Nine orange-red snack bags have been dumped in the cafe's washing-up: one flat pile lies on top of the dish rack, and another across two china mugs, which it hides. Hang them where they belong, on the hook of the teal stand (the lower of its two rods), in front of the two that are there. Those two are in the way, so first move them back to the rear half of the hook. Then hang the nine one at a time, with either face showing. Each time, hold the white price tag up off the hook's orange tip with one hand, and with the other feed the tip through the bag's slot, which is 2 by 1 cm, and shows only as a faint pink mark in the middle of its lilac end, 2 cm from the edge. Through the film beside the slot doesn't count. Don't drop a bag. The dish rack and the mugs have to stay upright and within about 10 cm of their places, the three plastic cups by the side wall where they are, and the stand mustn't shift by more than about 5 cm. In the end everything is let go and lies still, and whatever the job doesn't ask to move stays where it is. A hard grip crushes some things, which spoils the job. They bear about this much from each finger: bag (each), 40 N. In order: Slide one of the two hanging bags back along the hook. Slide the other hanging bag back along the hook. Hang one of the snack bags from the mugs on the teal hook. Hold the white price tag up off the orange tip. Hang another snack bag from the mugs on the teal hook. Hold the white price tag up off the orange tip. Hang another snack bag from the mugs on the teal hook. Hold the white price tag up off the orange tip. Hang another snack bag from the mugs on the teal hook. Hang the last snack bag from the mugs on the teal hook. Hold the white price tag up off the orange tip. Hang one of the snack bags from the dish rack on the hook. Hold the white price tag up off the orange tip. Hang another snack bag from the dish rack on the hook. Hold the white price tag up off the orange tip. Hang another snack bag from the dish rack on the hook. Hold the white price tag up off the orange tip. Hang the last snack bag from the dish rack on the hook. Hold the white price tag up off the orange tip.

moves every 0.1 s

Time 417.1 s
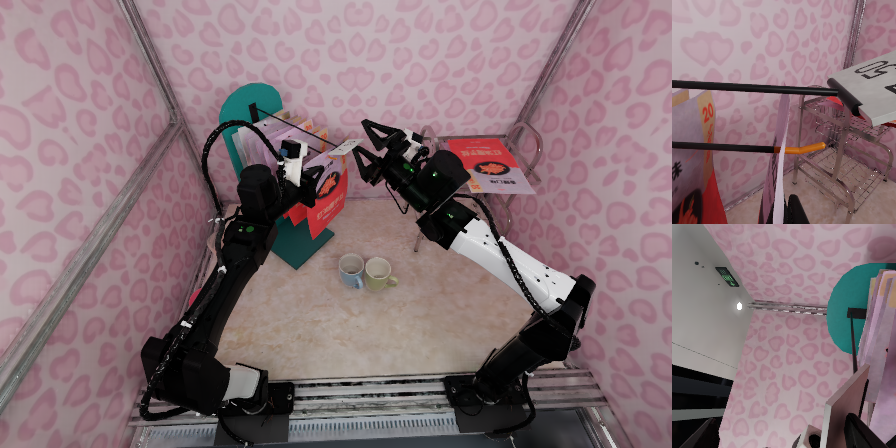C550 R510582380434467568477594523069 L491605384564498577577494436004

L500502500
L500502500
L500502500
L500502500
L500502500
L500502500
L500503500
L500503500
L500502500
L500502500
L500502500
L500502500
L500502500
L500502500
R501511500 L489502510
R501522500 L477502520
R501528501 L474502523
R498531503501500501500 L479498521
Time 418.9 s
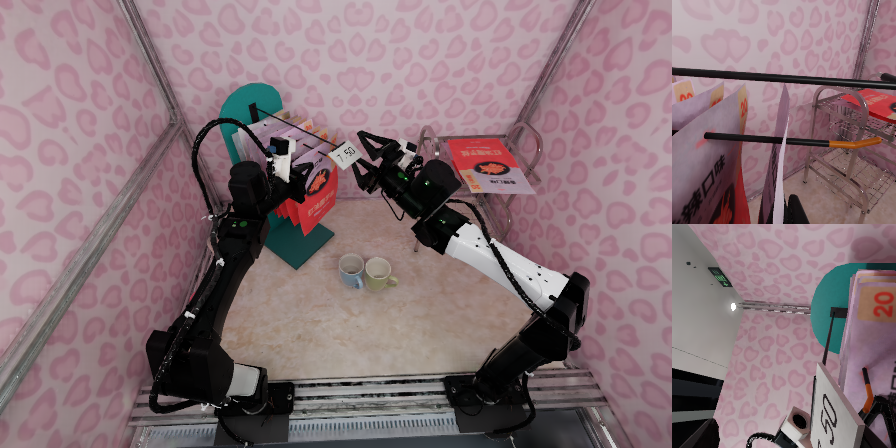C550 R508590382433470568479595521069 L483607390562499579578493438004

R497524503505500505500 L485497516500503500500
R504524498503501503500 L488496513500504500500
R509531494499502500500 L488496513500504500500
R524527491496505498500 L493496508500503500514
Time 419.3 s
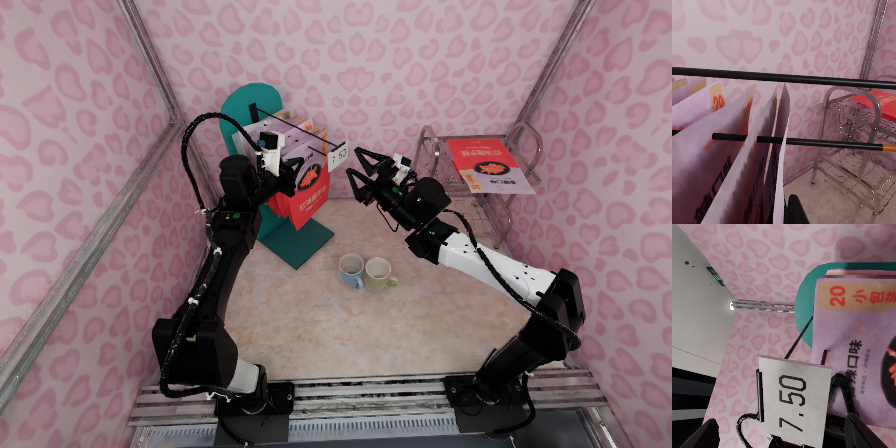C550 R508602382433471568479596521069 L478606395563498578578493437006

R539515487497508499500 L499496503500503500510
R550499484499511501500 L502498500499502500505
R556496486499513501500 L495510491494502500500
R556503491497514500500 L488519482491502500500
